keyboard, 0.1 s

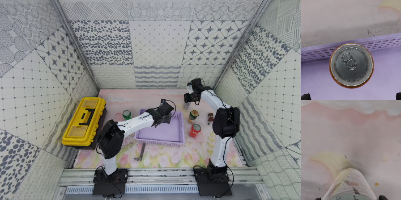R 307 764 622, -6 89 45, 99 -1 14, 57. L 76 746 461, 15 79 60, 97 0 -25, 87. Camera 888, 0 78 63, 100 0 0

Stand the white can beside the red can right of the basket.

R> f3 s1 x41
